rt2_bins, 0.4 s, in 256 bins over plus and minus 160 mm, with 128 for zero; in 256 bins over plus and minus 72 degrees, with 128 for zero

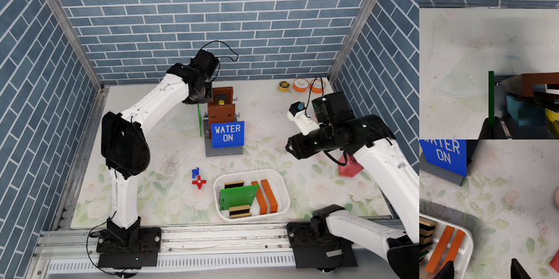R 217 -229 219, 44 22 -87, 43 -90 -1, 55. L 448 73 206, 57 0 -82, 1 -100 1, 5. Camera -179 35 836, 57 0 -82, -3 -100 -2

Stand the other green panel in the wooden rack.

0 137 113 125 127 129 114 94 128 128 128 128 128 128 255
